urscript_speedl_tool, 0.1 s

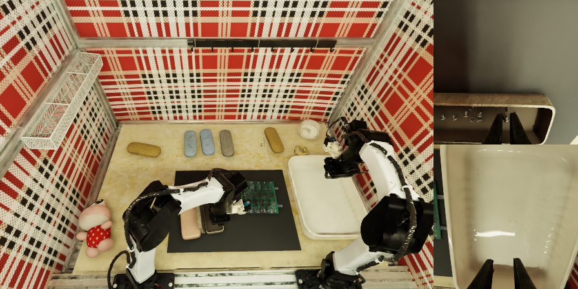R 430 720 452, -2 99 16, 99 0 12, 19. L 15 858 342, -4 100 0, 16 0 -99, 9. Camera 895, 1 77 64, 100 -1 0

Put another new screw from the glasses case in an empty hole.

speedl(in_tool([0.000, 0.000, 0.000, 0.00, 0.00, 0.00]), a=5) # right
rq_move(200) # right
speedl(in_tool([0.000, 0.000, 0.000, 0.00, 0.00, 0.00]), a=5) # left
rq_move(230) # left
